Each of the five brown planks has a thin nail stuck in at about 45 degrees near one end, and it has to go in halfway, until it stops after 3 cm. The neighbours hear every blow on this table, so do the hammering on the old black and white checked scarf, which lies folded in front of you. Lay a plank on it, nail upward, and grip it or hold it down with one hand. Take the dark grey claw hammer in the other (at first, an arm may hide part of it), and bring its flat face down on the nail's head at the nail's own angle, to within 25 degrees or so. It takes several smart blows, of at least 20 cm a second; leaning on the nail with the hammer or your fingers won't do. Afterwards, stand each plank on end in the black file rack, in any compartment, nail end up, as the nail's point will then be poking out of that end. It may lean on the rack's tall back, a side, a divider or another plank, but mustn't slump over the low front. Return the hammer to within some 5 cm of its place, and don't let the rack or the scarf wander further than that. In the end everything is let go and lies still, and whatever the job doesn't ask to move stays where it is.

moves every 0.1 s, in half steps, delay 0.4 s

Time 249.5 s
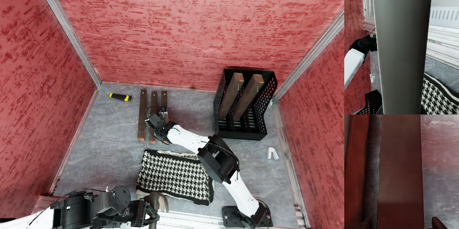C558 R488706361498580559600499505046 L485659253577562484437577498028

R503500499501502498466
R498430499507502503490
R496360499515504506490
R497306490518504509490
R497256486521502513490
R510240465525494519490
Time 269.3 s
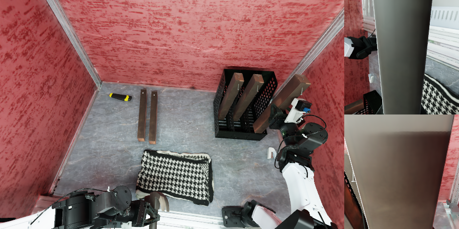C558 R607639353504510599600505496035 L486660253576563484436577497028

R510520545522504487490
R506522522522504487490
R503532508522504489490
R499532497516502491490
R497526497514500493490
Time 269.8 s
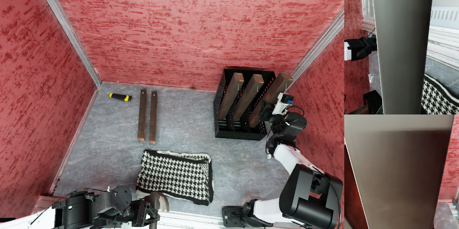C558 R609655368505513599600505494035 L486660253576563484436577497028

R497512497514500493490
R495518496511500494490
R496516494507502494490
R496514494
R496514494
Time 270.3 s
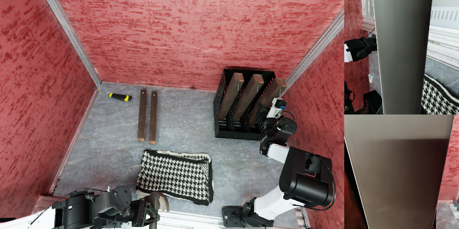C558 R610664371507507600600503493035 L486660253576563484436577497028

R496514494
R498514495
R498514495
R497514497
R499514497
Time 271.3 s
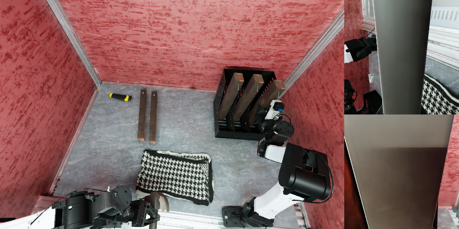C558 R609664370507501600600500493035 L486660253576563484436577497028

R503512499
R503512499
R502512501
R502512501
R500512500495500502517
R503512499495500502517
R502512501495500502515
R498510499
R496506500
hold
R495492465
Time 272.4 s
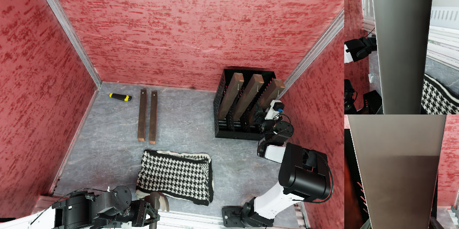C558 R609664370508501600600499492050 L486660253576563484436577497028

R493484432
R478466405502498501506
R472434398507498499506
R424444437501494496500
R385474471492494499500
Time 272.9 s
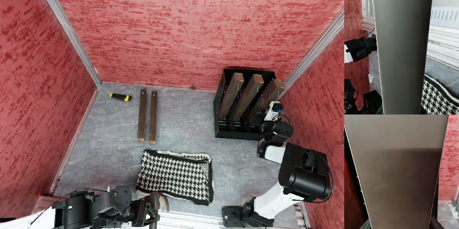C558 R609668368508506600600500492050 L486660253576563484436577497028

R354512499478494500500
R351534505471500501500
R370536502470508501500
R380530503472514500500
R384514509477516499500
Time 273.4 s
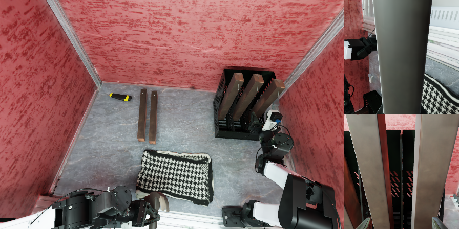C558 R594661355503506600600500497056 L486660253576563484436577497028

R383500513480518501500
R382508515478518502500
R381520512473516502500
R379524512473516502500
R377524511473516502500
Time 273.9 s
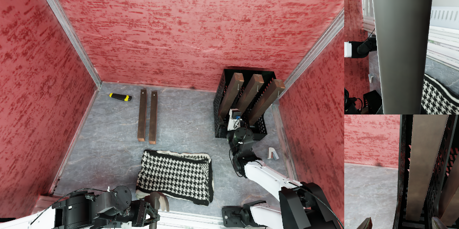C558 R559669355496526597600497505056 L486660253576563484436577497028

R373522509475514503500
R372522507474514505500
R372522507473512504500
R370524506473512502500
R374530503471510501500
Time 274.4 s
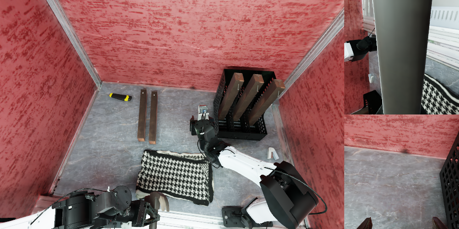C558 R528673358497542591600496505056 L486660253576563484436577497028

R377536500470510499500
R389548496468508498500
R398554496467508497500
R411564492465506497500
R411572490462504498500
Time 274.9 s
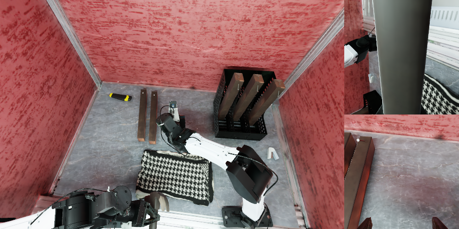C558 R496677361496555583600498505056 L486660253576563484436577497028

R450556484471504497500
R485538479478504495500
R512518477485504494500
R506498490494504500500
R500494496
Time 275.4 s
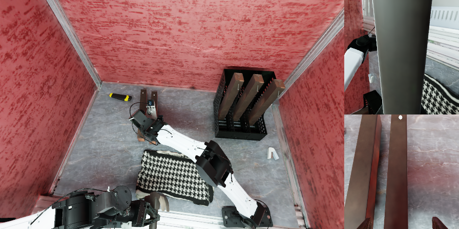C558 R472687364497568573600500504056 L486660253576563484436577497028

R498494499
R497494501
R497496501
hold
R500506500
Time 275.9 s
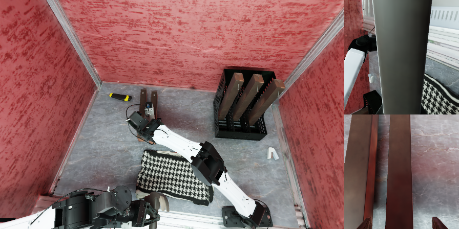C558 R472691361500574568600497503056 L486660253576563484436577497028

R500504500
hold
hold
hold
R497518501
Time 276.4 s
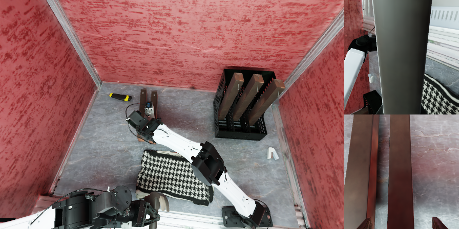C558 R472690361500574568600498502056 L486660253576563484436577497028

R496536500
R496556500
R498572499
R496570499
R496560500
R493542501
R493530501
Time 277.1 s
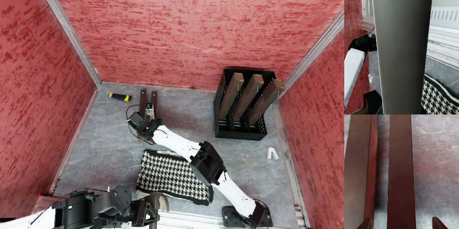C558 R472694361500574567600498502056 L486660253576563484436577497028

R493520501
R494514500
R496514499
R497516497
R497516497
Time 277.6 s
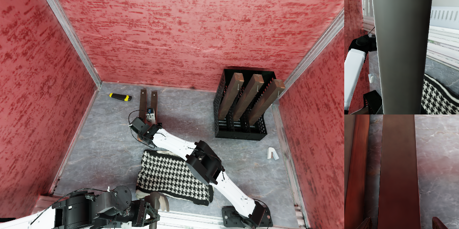C558 R472703361500574567600497502056 L486660253576563484436577497028

R497516497
R499514497
R500514496
R500510496
R500510496
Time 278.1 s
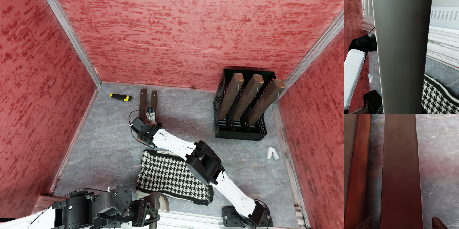C558 R471704361500573568600498502056 L486660253576563484436577497028

R500508496
R500508496
R500508496
R500508496
R500508496
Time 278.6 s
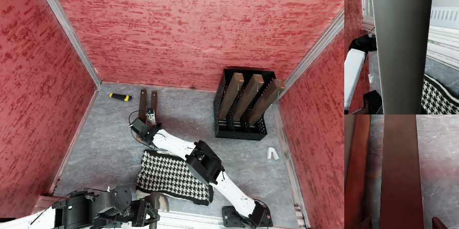C558 R471704362499573568600499502056 L486660253576563484436577497028

R500506496
hold
R502492501
R502488501
R502488501
R502490501500498500460
R502490501500498500460
R499492502500500504461
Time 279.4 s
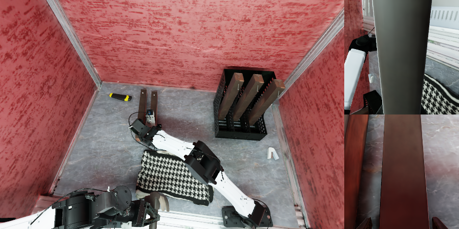C558 R471707361500574568600498503056 L486660253576563484436577497028

R500488504501502503465
R501488503501502503465
R501488503501502503465
R497416501510504508490
R496344500516506513490
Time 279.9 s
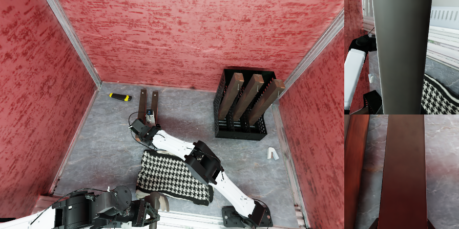C558 R471706361500574567600497504036 L486660253576563484436577497028

R498292488518504514490
R500240485523504518490
R514226476527490524490
R532230470531478530490
R558266457530460527490
R559302455532446528490
R549338464532434528490
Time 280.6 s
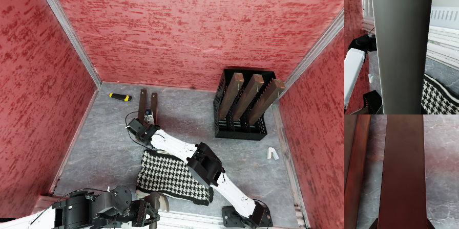C558 R472698355501577564600493507036 L486660253576563484436577497028

R537354472534430529490
R523362479536426529490
R514362482537422532490
R506370485539418533490
R503380486539416533490
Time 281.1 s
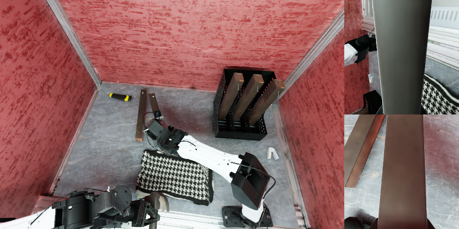C558 R487677338481579558593496536036 L486660253576563484436577497028

R502394484537414530490
R502404479536412529490
R502410473536410529490
R506418468534410529490
R513424458530408527490
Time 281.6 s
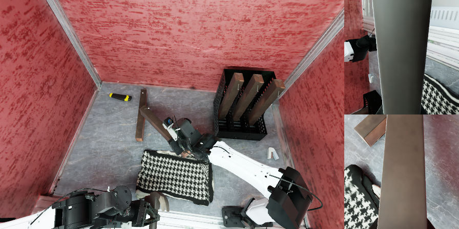C558 R499676329455580540569502572036 L486660253576563484436577497028

R516432450526408528490
R521440444521408528490
R521446442517410526490
R518454445515414528490
R516460450512418529490
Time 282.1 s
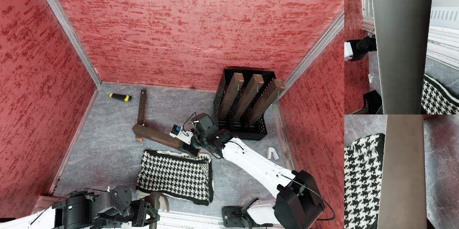C558 R507677322439578515529505596036 L486660253576563484436577497028

R514472454510428530490
R513480458508438529490
R505492467505454530490
R496502477505466530490
R488514487503478529490 L493500529500488500490
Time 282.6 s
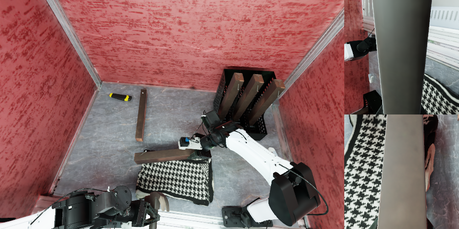C558 R515681313438577484483506598036 L486660253576563484436577497028

R485526490502488527490 L485502559500474500490
R481528499502494527490 L478504582500464500490
R478524506502498527490 L475504583502464501490
R480520513504500527490 L476506576502468501490
R481518514502500527490 L476506575500470500490
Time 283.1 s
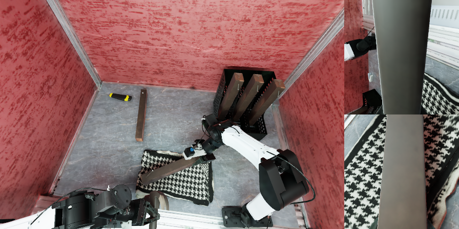C558 R519690308442576469459505591036 L485660255577563486436577494028

R490510513502500522490 L478506575500470500490
R500508515504500512490 L480506576500470500490
R506510513506500507490 L489504548500482500490
R509516510505500504490 L500500522
R509514510 L507494503
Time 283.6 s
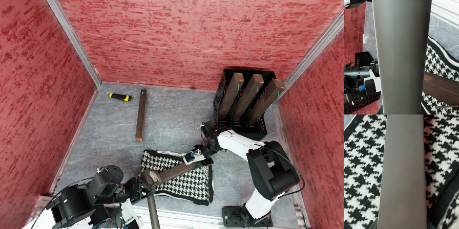C558 R519702307441574467456505590036 L480660275577562511441577476028

R507514509 L509494499504504495490
R507514509 L509494499504504495490
R509514510 L509494499504504495490
R509514510 L509494499501504496490
R509512510 L507494499
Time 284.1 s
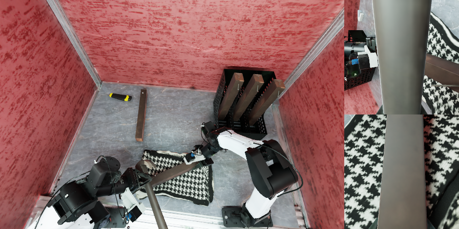C558 R519703307440573467456505590036 L477662283574564520443575467028

R507512509 L504496500
R507514509 L503496499
R507514509
R507512509
R507512509
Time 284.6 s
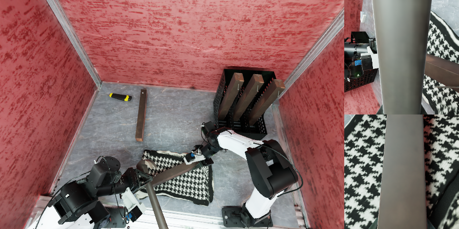C558 R519703307440573467456504590036 L478661283575563520444577468028

R509514510
R509514510
R509512510504500501490 L549498511
R511512509502500501490 L601496521
R511512509 L637494534
R511512509 L646478555506488496490
R511512509 L617456562512480487490
R511512511 L591436558516480481490
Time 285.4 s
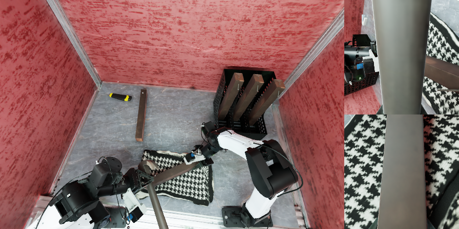C558 R519703307440573467456504590036 L481662281576563516443576470028

R511512511 L551440544514482482490
R511512511 L526456532509486489490
R511512511 L451552493507488494490
R511512511 L387640459506488496490
R511512511 L391634460503488499490
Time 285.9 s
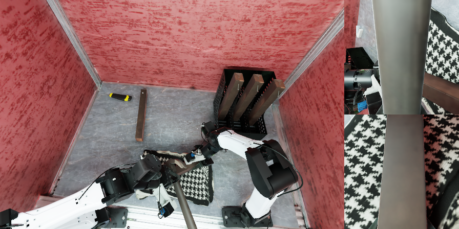C558 R519703307440573467456504590036 L504666285573567512439573470028

R511512511 L432580481500490504490
R511512511 L534442538499488504490
R511512511 L590370566494488509490
R511512511 L582370563499488504490
R511512511 L552396549507488494490
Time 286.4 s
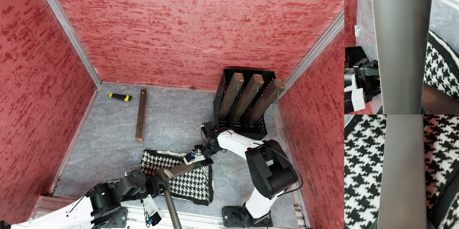C558 R519703307440573467456504590036 L493679279578560516445579474028

R511512511 L439540486506488496490
R511512511 L361676444496490509490
R511512511 L371672450495490513490
R511512511 L427600479496490511490
R511512511 L537438536497488503490
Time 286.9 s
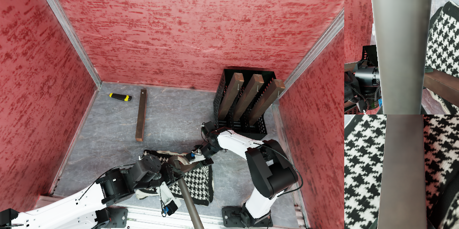C558 R519703307440573467456504590036 L506662286579559517446580473028

R511512511 L590368564495488507490
R511512511 L585370562499488504490
R511512511 L554396548507488492490
R511512511 L442540488506490496490
R511512511 L361676444496490509490
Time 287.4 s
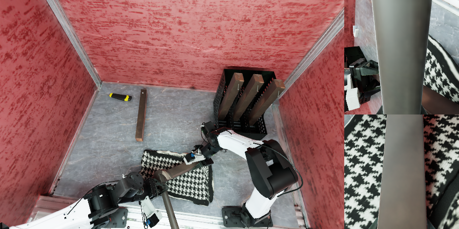C558 R519703307440573467456504590036 L493680279576564514442576472028

R511512511 L372672448495490513490
R511512511 L425600476496490511490
R511512511 L508484523494486510490
R511512511 L544446541490486515490
R511512511 L501416539492486514490
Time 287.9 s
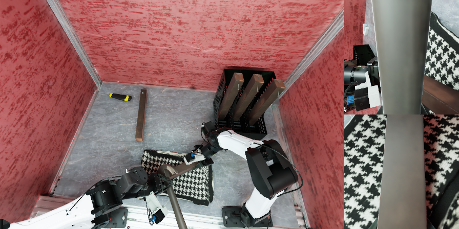C558 R519703307440573467456504590036 L494677279580558517447581475028

R511512511 L446390532499488502490
R511512511 L391388514503490497490
R511514511 L364410499500494504490
R511514511 L404458481495502513490
R511512511 L447496470490508513490
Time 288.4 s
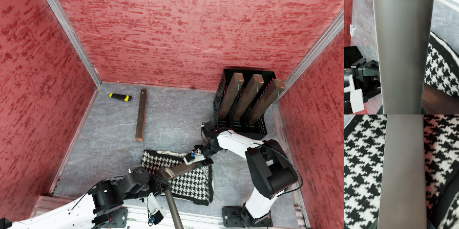C558 R519703307440573467456504590036 L494675281576563515443576470028

R511512509 L482514465488514513490
R511514509 L491514475490510509490
R511514511 L494504487493504506490
R511512509 L496496494
R511512509 L497494497
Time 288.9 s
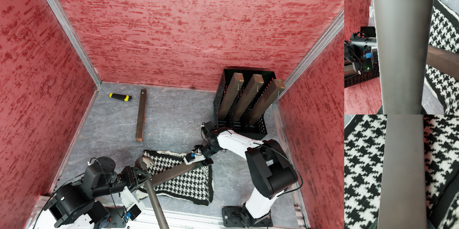C558 R519703307440573467456504590036 L477658284577559524448580471028

R511514509 L498492499
R511514509 L499492502
R511514509 L499496502
R511512509
R511512509
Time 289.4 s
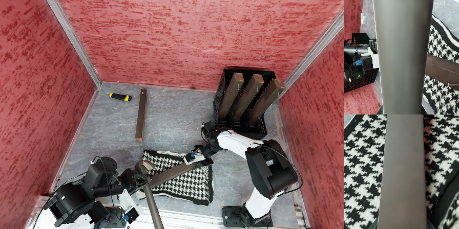C558 R519703307440573467456504590036 L476660282575563519444577469028

R511514509
R511504509502502501537
R511498509502502501537
R499492504507502488531 L511500472501514498490
R483484495513502477500 L521500444501528498490
R465478490520502461500 L528500421500538500490
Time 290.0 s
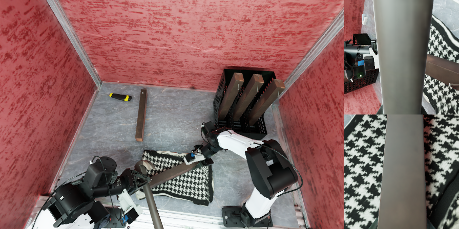C558 R519703307440573467456504590038 L476659281576562519444577469028

R452466485526504452500 L529502412500542500490
R448462494532510448500 L525502415499540502490
R452460502534516447500 L525502422500538500490
R458470502532518446500 L526500424500536500490
R463478500531520444500 L527498427501534498490
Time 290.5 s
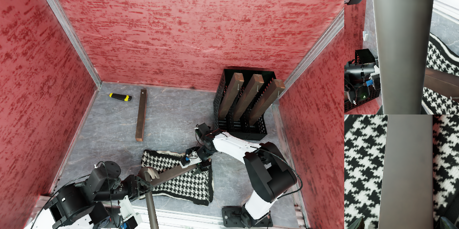C558 R516704303451581468453506588071 L480660273578563507440577478028

R471488501528520447500 L522496457501520498490
R481500499525520448500 L516494487503506497490
R497500501519518458500 L511490509504496495490
R504492506517516468500 L510488513505494493490
R511486511512514481500 L510488513504494495490
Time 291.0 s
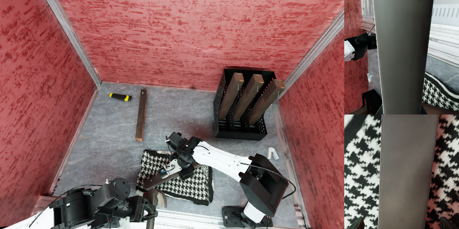C558 R501700299479597486452502588071 L484660254575563481435576498028

R512484513507510488500 L508490512504494495490
R510484513505508493500 L507490509504494495490
R506484511503506497500 L506494507
R504484510503506499500 L502498505
R503482510
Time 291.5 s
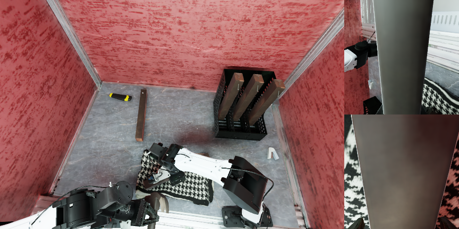C558 R498703297500600497456503590071 L485660252574563479435576500028

R500484506
R500488506
R503492503
R503494503
R501494503
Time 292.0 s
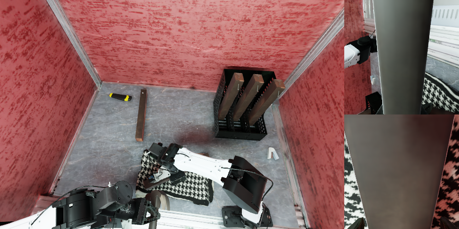C558 R499702298502600498459502591071 L486659254576562482436577499028

R499494502
R497496501
R497496501
R497496501
R497496501
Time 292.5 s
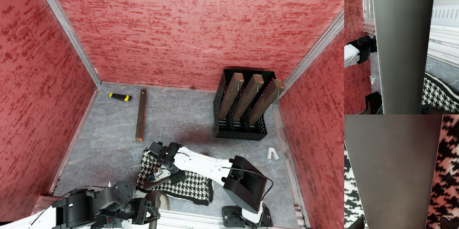C558 R499701298503600498459503591071 L486659254576563482436577499028

R497496501
R497496501
R497496501
R497496501501500503460
R497496501500500500460
R497498501500500500460
R497500503502500501465
R497500503502500501466
R497500503502500501466
R497452503507506509490
R497404503513514516490
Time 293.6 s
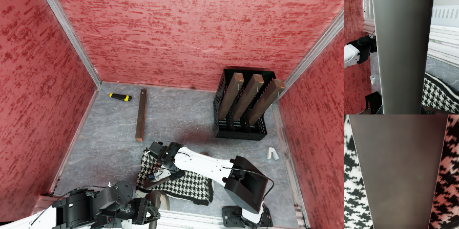C558 R499701298502600498460503591035 L486659254576563482436577499028

R497358503516522524490
R497330503519526527490
R512340503519530527490
R531364504518532525490
R563402508519538527490
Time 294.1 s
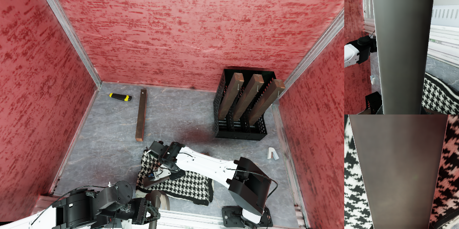C558 R499695299499600501463499593035 L486659254576563482436577499028

R580420521524544531490
R592434533528548537490
R589436542532548543490
R578438548535546547490
R572434553538546550490
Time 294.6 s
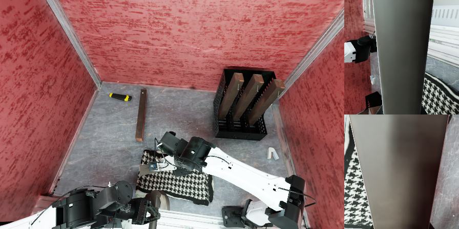C558 R503667300480597516483480596035 L486659254576563482436577499028

R566430557540544551490
R565428558541544553490
R564428560544544552490
R562426560545542555490
R560426561547540555490
